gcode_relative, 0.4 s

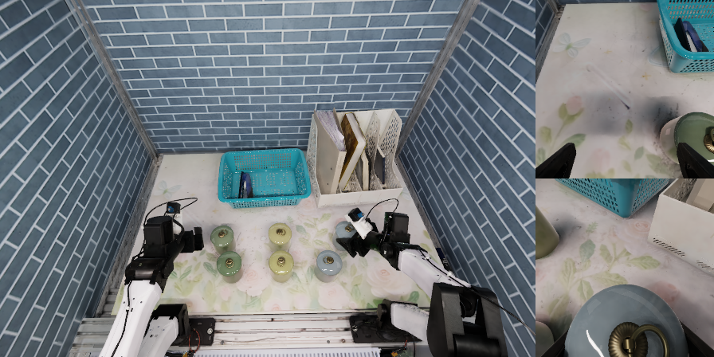R 280 -239 69, 58 53 -62, 68 -73 0, 80. L 259 305 149, 75 0 -66, 0 -100 1, 89. Camera -125 29 883, 63 1 -78, -1 -100 -2

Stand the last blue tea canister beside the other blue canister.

T1 G91 G1 X0.0 Y0.7 Z-0.8 A0.2 B0.0 C0.1 S66.5
T2 G91 G1 X0.0 Y0.0 Z0.0 A0.0 B0.0 C0.0 S89.8
